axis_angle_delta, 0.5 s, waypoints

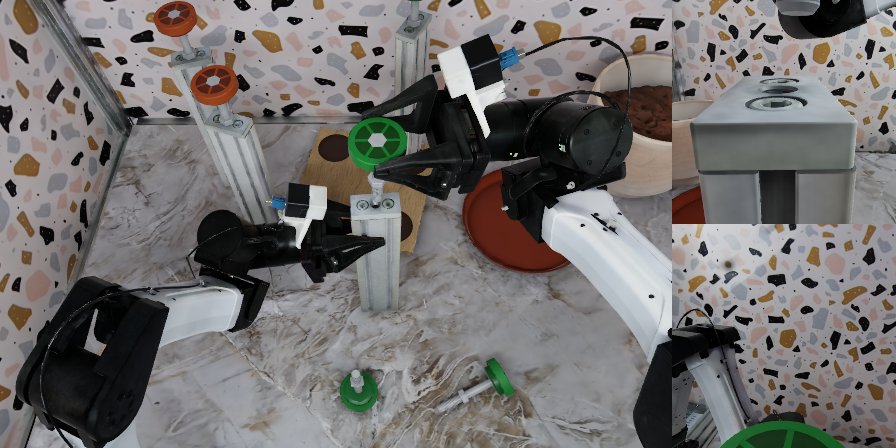R 343 -2 436, -22 97 14, 98 21 5, 58. L 352 10 248, 8 -98 16, -100 -8 -1, 30. Camera 0 -10 853, 51 10 -85, 6 -100 -8

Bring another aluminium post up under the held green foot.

right position: 0.6 0.3 -1.1; rotation: -0.34 0.94 0.02 2.4; gripper: 1.7
left position: 0.0 0.0 0.0; gripper: 0.0
